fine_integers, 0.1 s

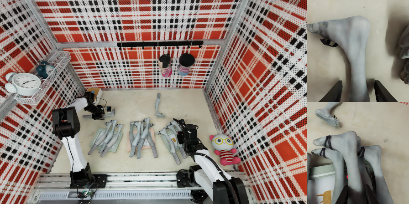R 273 -263 72, 75 11 -66, 26 -96 13, 27. L 447 327 20, 15 -23 -96, -98 -12 -12, 48. Camera -128 -83 876, 64 1 -77, -1 -100 -2
27322,-26291,7221,28111,4686,12977,2659,44653,32698,1969,22630,-20296,4100,4789

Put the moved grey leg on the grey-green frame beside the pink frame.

27322,-26289,7222,28111,4687,12977,944,44629,32694,1966,22626,-20290,4089,4369
